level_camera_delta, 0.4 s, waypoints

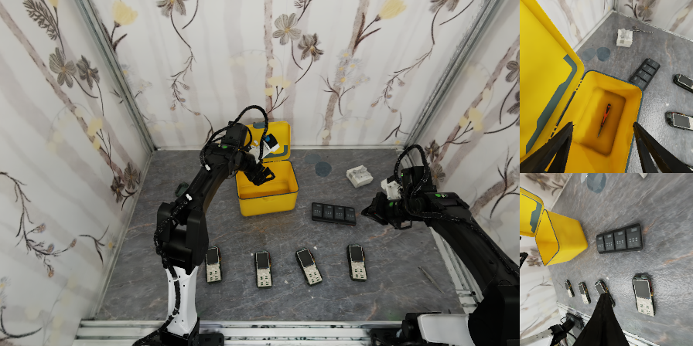R 310 723 428, -45 80 39, 78 57 -26, 0. L 9 705 589, 61 72 34, 49 0 -87, 78. Camera 904, -1 78 63, 100 2 0

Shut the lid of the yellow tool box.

R450492531502503518500 L499453520517461493501
